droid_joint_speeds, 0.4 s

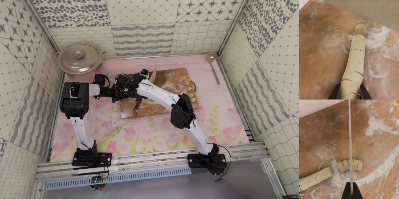R joints 56 136 132 -81 40 72, 358 32 129, 56 -31 -77, -35 -93 12, 3. L joints -1 116 60 -11 57 62, 388 153 35, 21 -85 -48, -97 -24 1, 25. Camera -185 20 944, 51 -1 -86, 1 -100 2

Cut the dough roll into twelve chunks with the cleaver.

[-0.01, -0.04, -0.08, 0.04, 0.00, -0.01, 1.00, 0.00, 0.01, 0.01, -0.03, 0.01, 0.02, 0.73]
